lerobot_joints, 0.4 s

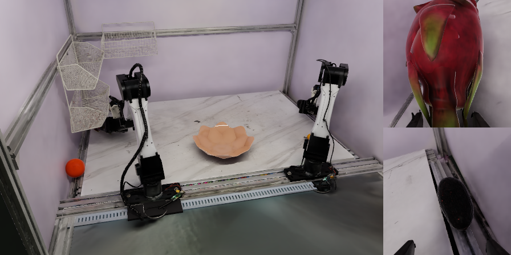R joints -36 117 47 46 -22 0, 437 -534 44, 90 -19 -38, -25 -96 -13, 69. L joints 10 118 53 33 -33 9, 457 477 29, 59 66 -47, 51 -75 -42, 46. Camera -787 325 742, 84 -17 -51, -20 -98 0
{"right_j1.pos": -36.3, "right_j2.pos": 116.8, "right_j3.pos": 47.0, "right_j4.pos": 45.8, "right_j5.pos": -22.4, "right_j6.pos": -0.5, "right_grip.pos": 74, "left_j1.pos": 9.6, "left_j2.pos": 118.5, "left_j3.pos": 52.6, "left_j4.pos": 33.3, "left_j5.pos": -33.3, "left_j6.pos": 9.5, "left_grip.pos": 49}

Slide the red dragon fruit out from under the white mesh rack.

{"right_j1.pos": -37.3, "right_j2.pos": 120.2, "right_j3.pos": 52.7, "right_j4.pos": 39.6, "right_j5.pos": -23.5, "right_j6.pos": -1.9, "right_grip.pos": 74, "left_j1.pos": 8.9, "left_j2.pos": 117.1, "left_j3.pos": 51.3, "left_j4.pos": 33.6, "left_j5.pos": -33.3, "left_j6.pos": 9.0, "left_grip.pos": 27}
